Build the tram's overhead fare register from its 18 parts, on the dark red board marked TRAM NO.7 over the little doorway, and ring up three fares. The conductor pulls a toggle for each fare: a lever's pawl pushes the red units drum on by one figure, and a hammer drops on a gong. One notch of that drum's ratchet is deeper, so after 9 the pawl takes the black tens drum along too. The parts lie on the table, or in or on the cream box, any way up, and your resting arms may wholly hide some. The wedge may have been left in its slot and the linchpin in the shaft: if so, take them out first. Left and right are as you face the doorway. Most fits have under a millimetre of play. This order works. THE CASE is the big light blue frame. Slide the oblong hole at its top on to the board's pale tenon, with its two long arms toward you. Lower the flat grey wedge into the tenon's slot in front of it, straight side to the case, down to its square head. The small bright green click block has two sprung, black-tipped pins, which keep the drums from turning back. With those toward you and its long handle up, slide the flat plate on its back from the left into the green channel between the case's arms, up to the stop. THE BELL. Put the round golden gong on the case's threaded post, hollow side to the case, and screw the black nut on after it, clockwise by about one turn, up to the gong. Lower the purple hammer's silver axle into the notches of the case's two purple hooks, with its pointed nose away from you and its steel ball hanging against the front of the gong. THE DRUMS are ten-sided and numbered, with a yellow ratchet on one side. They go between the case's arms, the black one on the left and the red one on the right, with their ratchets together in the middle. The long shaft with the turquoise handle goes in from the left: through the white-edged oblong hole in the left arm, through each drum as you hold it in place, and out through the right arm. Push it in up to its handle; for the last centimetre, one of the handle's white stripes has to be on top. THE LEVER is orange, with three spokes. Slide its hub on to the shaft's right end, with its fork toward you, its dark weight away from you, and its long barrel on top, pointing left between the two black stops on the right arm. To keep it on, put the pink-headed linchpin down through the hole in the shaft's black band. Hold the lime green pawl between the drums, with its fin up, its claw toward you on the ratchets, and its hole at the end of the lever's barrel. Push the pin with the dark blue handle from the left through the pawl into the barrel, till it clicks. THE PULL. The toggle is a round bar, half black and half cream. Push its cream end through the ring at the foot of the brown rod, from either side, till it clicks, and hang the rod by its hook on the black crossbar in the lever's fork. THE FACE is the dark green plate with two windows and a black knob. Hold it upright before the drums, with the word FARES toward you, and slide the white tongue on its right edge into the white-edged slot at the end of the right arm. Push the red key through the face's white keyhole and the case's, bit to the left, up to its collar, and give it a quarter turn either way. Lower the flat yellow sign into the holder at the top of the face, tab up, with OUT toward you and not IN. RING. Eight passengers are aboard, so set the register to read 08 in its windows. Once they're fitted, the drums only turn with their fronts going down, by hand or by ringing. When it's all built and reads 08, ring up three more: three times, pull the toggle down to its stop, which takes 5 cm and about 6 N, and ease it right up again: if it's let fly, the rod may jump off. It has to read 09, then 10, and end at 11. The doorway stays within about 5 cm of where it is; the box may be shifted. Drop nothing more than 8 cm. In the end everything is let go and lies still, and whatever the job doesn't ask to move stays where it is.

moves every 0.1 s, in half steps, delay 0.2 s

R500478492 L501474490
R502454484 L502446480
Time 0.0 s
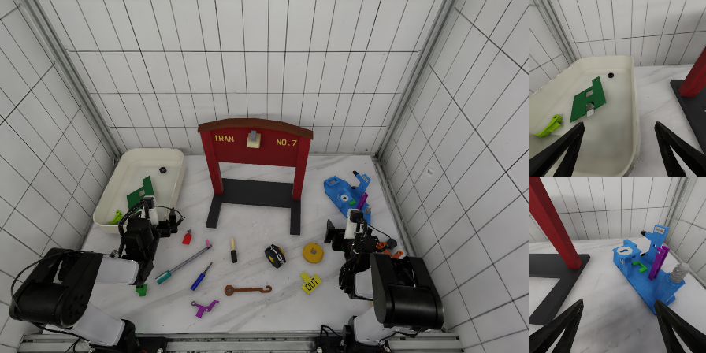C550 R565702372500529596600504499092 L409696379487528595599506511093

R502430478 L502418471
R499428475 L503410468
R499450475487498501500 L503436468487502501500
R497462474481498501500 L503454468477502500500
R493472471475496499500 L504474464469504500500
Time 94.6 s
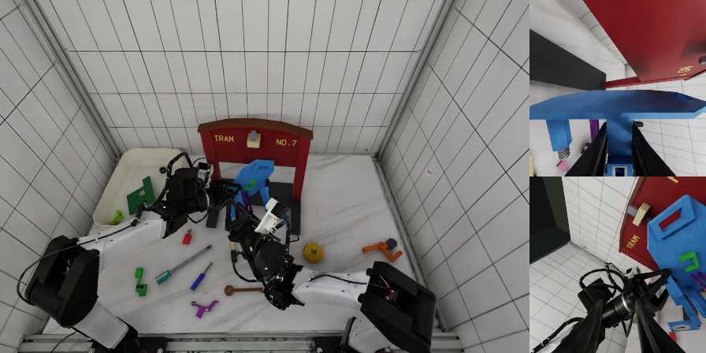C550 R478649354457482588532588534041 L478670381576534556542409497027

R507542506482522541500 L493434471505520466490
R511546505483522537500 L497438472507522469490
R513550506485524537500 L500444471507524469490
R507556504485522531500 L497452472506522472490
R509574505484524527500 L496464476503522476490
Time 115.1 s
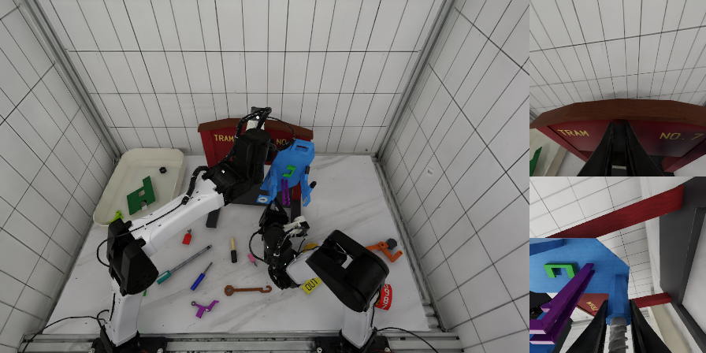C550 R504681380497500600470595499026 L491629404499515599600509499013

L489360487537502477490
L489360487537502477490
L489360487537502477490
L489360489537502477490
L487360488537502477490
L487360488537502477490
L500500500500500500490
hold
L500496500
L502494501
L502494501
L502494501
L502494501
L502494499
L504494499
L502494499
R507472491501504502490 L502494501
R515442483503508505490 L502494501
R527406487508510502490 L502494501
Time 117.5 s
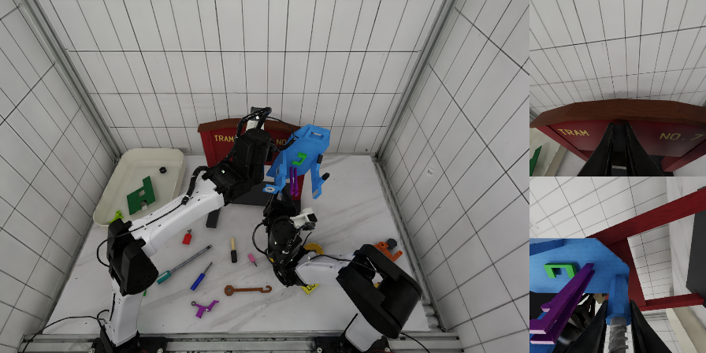C550 R509661377502490600467594510026 L491629404499515599600509500013

R524396505518498480490 L502494501
R523398500521492483490 L502496501
R508402492524484488490 L502494501
R494402484527476493490 L502494501
R483392472531468494490 L502494501
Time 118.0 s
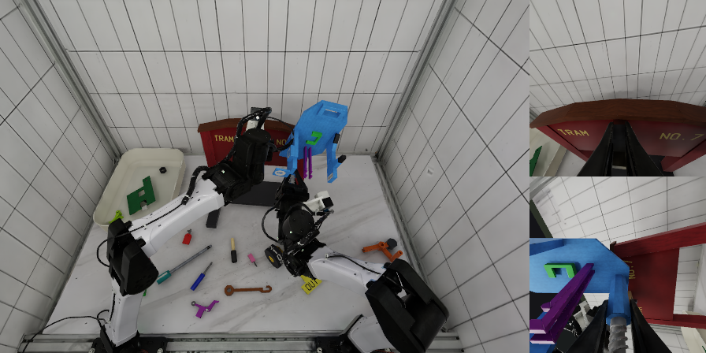C550 R517643378506479598475594522026 L491629404499515599600509500013

R481382464537464496490 L502494499
R485372450543462495490 L502496499
R486368440545462494490 L502496501
R487370426548462493490 L500496500
R488368416550462491490 L502496501
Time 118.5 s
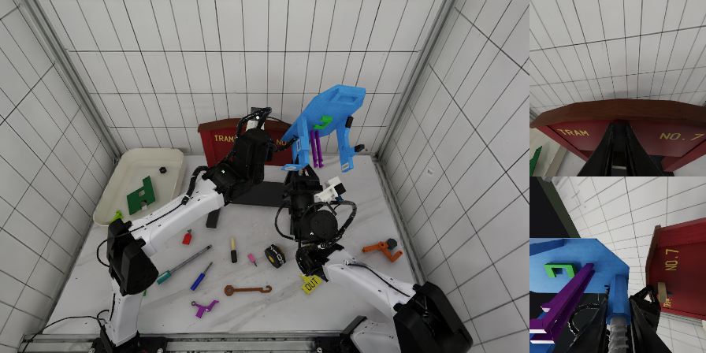C550 R519622371491459591471588537026 L491629404499515599600509500013

R489372406553464490490 L502496501
R491376400555466488490 L502496501
R481378395556468486490 L502496501
R476378392556470486490 L502494499
R475378387556474485490 L502496499
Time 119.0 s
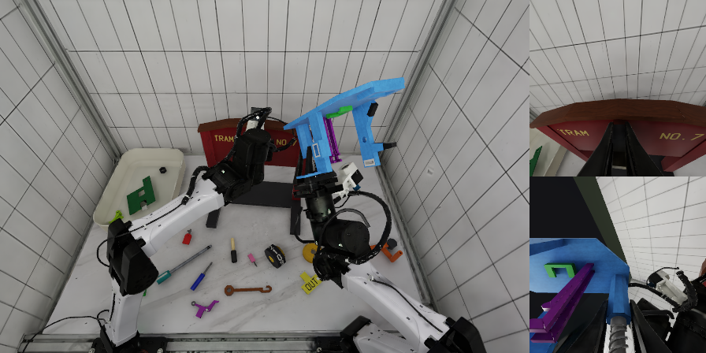C550 R521600355475435571464575556026 L491629404499515599600509500013

R480382384558478487490 L502496501
R486392380558482487490 L502496501
R488400378558484487490 L502496501
R493412378556488486490 L502494501
R496418379556490486490 L502494501
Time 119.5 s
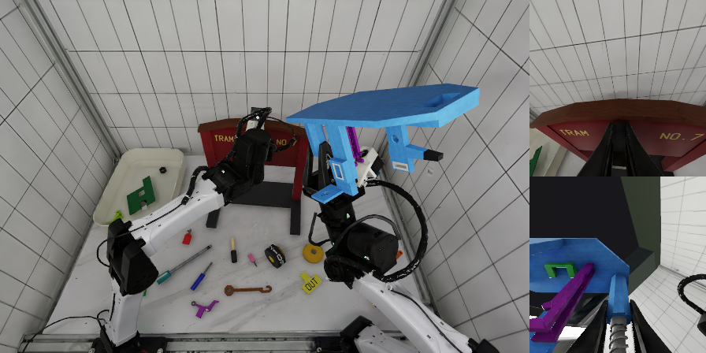C550 R521577334465416541459553574026 L491629404499515599600509500013

R477456402548498476490 L502494501
R458490428542504468490 L502496501
R431534464533510457490 L502496501
R413560490527514449490 L502494501
R425558508514510458490 L502496501
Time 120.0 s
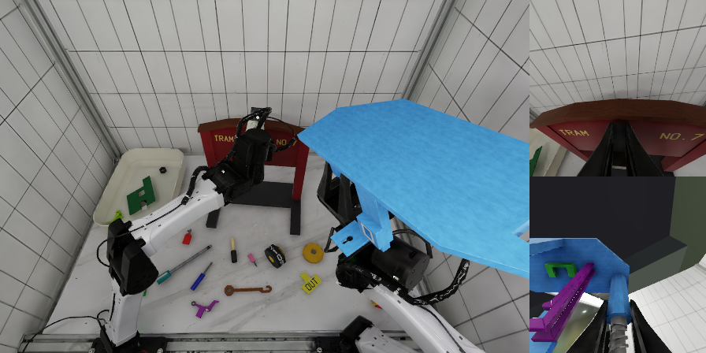C550 R522565312459409508461526588026 L491629404499515599600509500013

R423568514514510458490 L502494501
R424574512514510456490 L502494501
R434566515510508463490 L502494501
R432574514511506461490 L502494499
R433580510515506461490 L502496499
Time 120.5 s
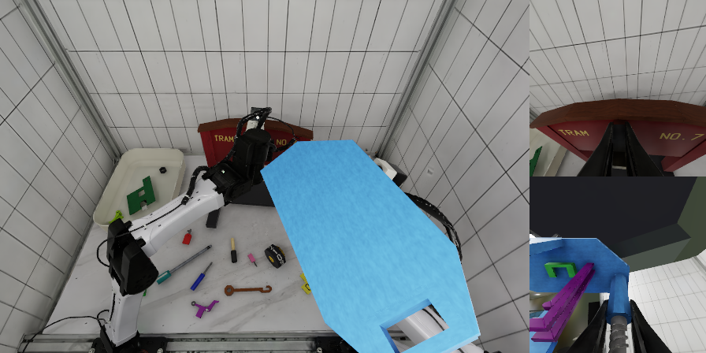C550 R512574308440420497474517595026 L491629404499515599600509500013

R439574512510504463490 L502496501
R439582518506504464490 L500496500
R442588523501504465490 L500494500
R438600528500504463490 L502496501
R451576526496502470490 L502496501
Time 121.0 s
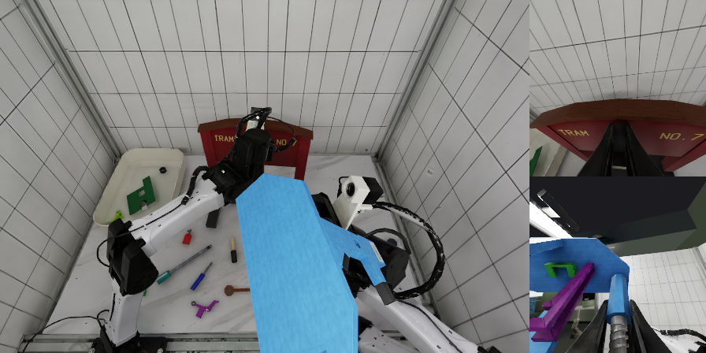C550 R505584307428431491480508598026 L491629404499515599600509500013

R457576527493502471490 L502496499
R460582530491502473490 L502496501
R459596536488502470490 L502494501
R463582535487502473490 L502496501
R469572531487500478490 L502494501
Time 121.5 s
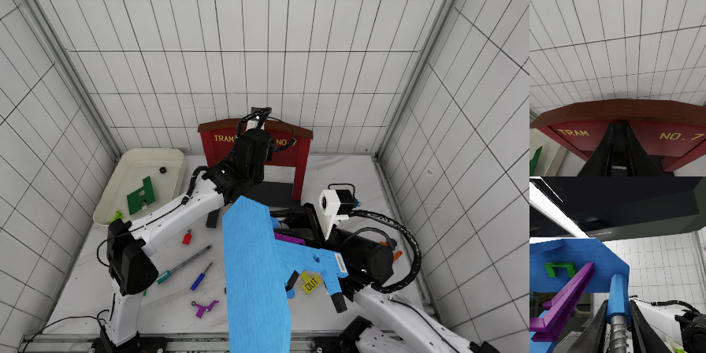C550 R498598309418443491485507599026 L491629404499515599600509500013

R471566529487500480490 L502494501
R473564530484500481490 L502494501
R475558528484502483490 L502496501
R478548525485502486490 L502494501
R480544526485500486490 L502494501
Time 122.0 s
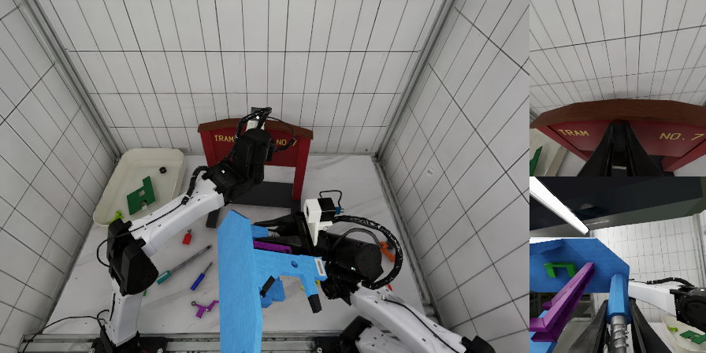C550 R494611311412453492486510599026 L491629404499515599600509500013

R481540524487500488490 L502496501
R481538522487500488490 L502496501
R483540522485500487490 L502496501
R483538522487500488490 L502496501
R484532520486500490490 L502496501
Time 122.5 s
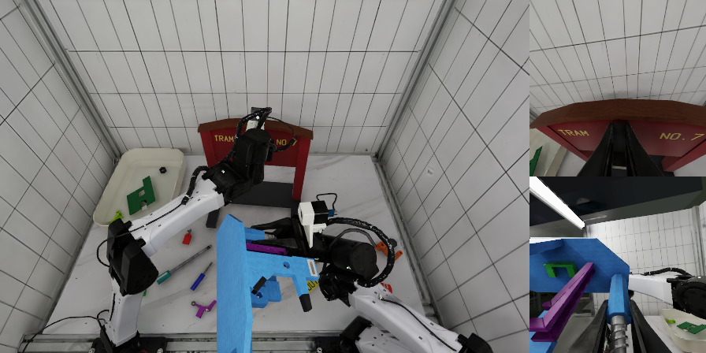C550 R493616312410457493487511598026 L491629404499515599600509500013

R486528521486500490490 L502494501
R486524519486500492490 L502494501
R486522519486500492490 L502494501
R488522520486500492490 L502496501
R488520520488500492490 L502496499
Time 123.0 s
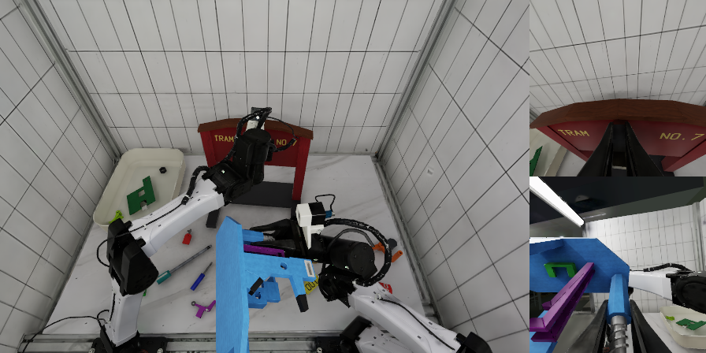C550 R492617313409458493487512598026 L491629404499515599600509500013

R489518516488500492490 L502494501
R493512510491500495490 L502496501
R498504506 L500496500
L502496501
L502494501
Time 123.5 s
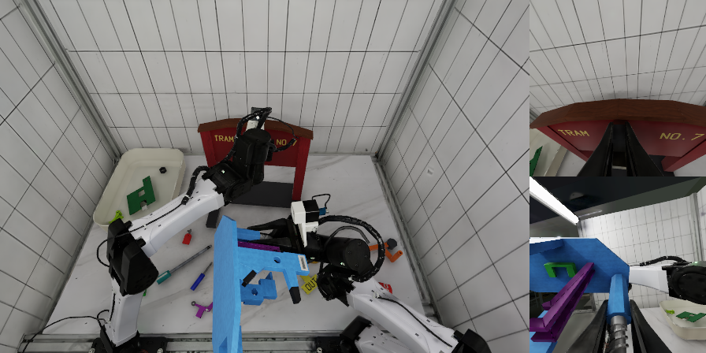C550 R491620315408461495488517598026 L491629404499515599600509500013

L502496501
L502494501
L502496501
R491526510493502496490 L502494501
R481552517484502489490 L502496501
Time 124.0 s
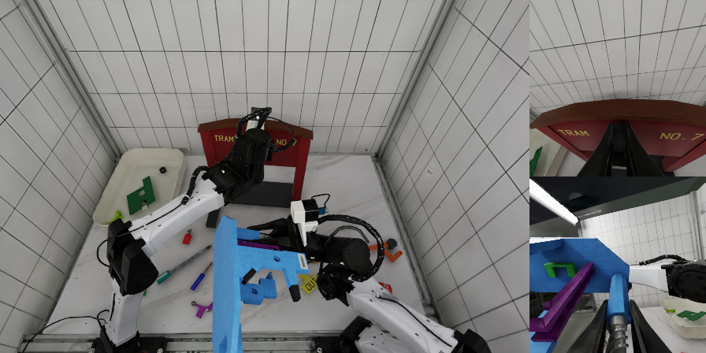C550 R491621315408462496488518598026 L491629404499515599600509500013

R472576525477502485490 L502496501
R478560521482502489490 L502496501
R479560517482502489490 L502496501
R479562515482504489490 L502496501
R477574516479504486490 L502496501
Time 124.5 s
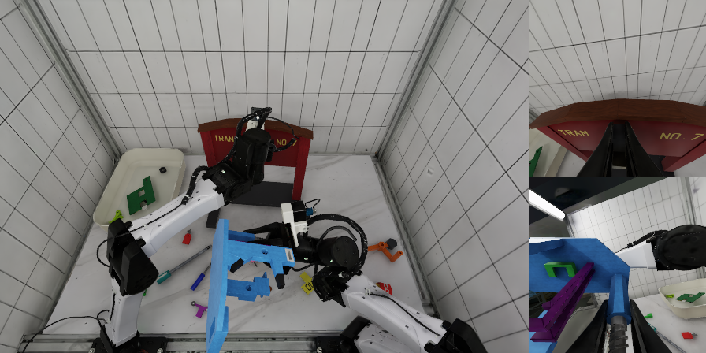C550 R487632319405469500490531595026 L491629404499515599600509500013

R482560514484504489490 L502494499
R484560512485504487490 L502494499
R485562508485504487490 L502496501
R484576506481504484490 L500496500
R486562504487504488490 L500496500
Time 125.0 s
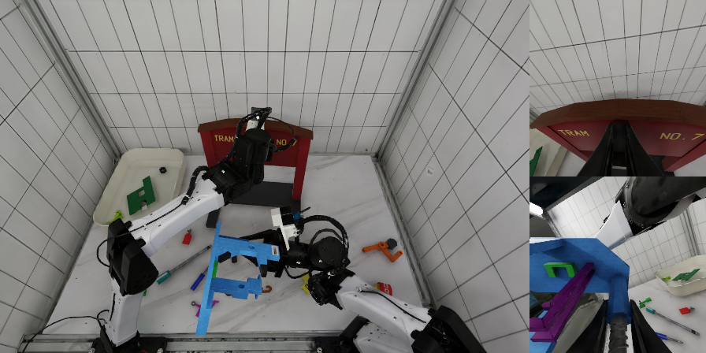C550 R484644322403478506495544590026 L491629404499515599600509500013

R488562507485506487490 L502496501
R487562511483508487490 L502496501
R485562510480508488490 L502496501
R483570516473512486490 L502496501
R482570520468516487490 L502496501
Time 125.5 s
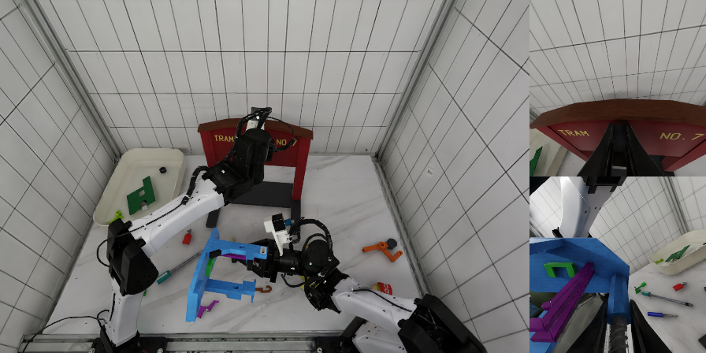C550 R482661324401491512505558581026 L491629404499515599600509500013

R487546517477512492490 L502496501
R485544525477518494490 L502496499
R483542533474524495490 L502496501
R476530549473532501490 L502496501
R473512567475538508490 L500496500
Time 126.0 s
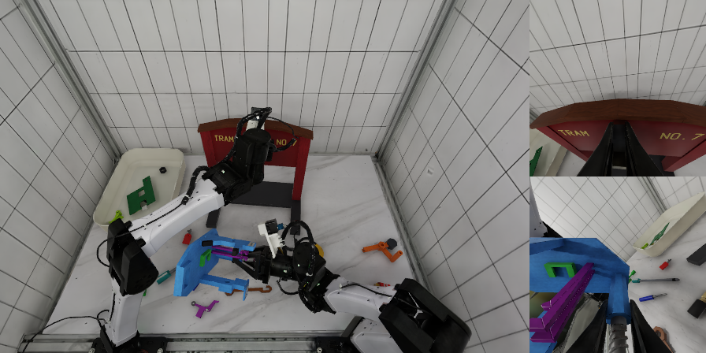C550 R479675329403505523519572566026 L491629404499515599600510499013

R471484581481544517490 L502496501
R468460586487548525490 L502496501
R470446585491548533490 L502496501
R475444582492548535490 L502496501
R480448580492550537490 L502496499
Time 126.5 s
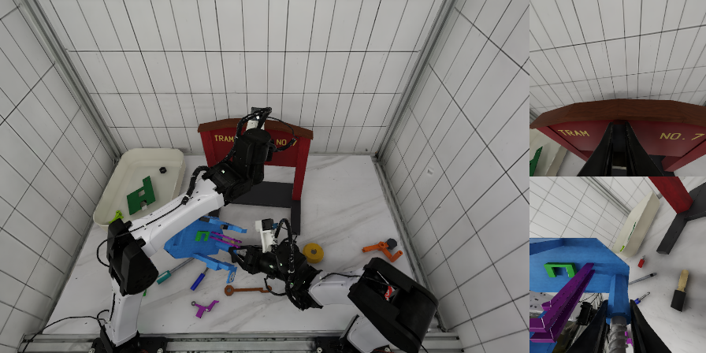C550 R475686340412516544536583542026 L491629404499515599600510499013

R481450576494550538490 L502496501
R485452570495548540490 L500496500
R488456567495548540490 L500496500
R493460562496548543490 L502496501
R493462556496548545490 L502496499
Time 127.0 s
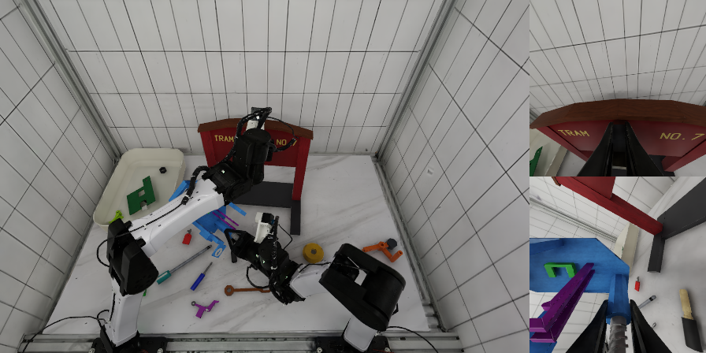C550 R471686353426514566536591522026 L491629404499515599600510499013

R497466549498548545490 L502496499
R500470544498548545490 L502496501
R504476537500546546490 L500496500
R505480533500544544490 L500496500
R508484525503540542490 L502496501
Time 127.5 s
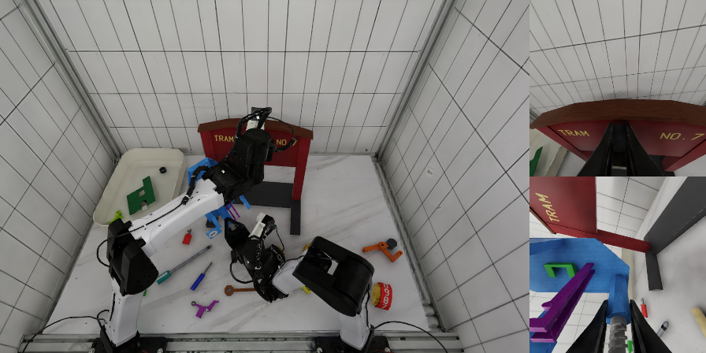C550 R470688364450508586522597504026 L491629404499515599600510499013

R507484519503538540490 L500496500
R510486515504534537490 L502496501
R509488511504532532490 L502496501
R511488511505530526490 L502496499
R512488510504528522490 L502496501
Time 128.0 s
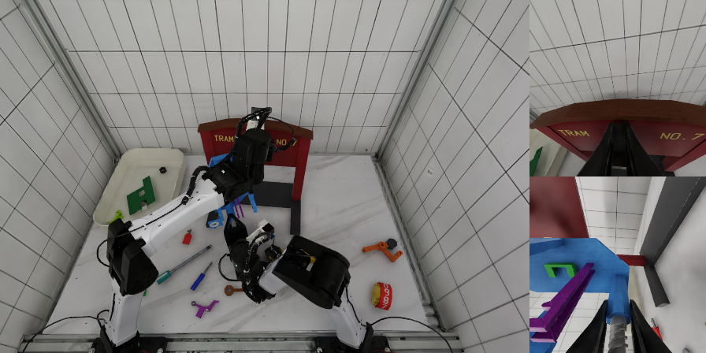C550 R472691369472503596505600498026 L491629404499515599600510499013

R517488513504526516490 L500496500
R523488515504526509490 L500496500
R524488517503526503490 L502496501
R526490520503526497490 L502496499
R526492518502524492490 L502496501
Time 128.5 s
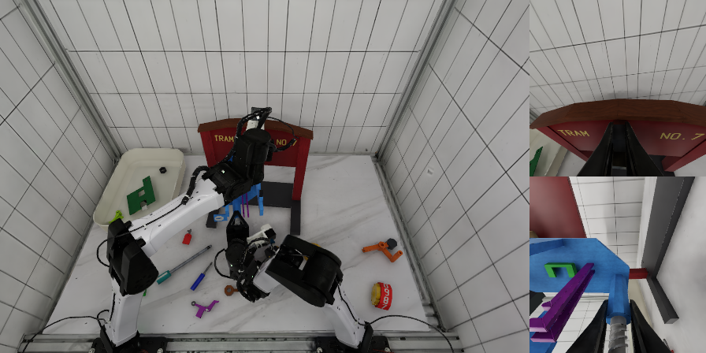C550 R476691372489501599495600498026 L491629404499515599600510499013

R526490518500524492490 L500496500
R528488518500524492490 L500496500
R522486517501520496490 L502496501
R518484517502514499490 L502496499
R511482520504510501490 L502496501
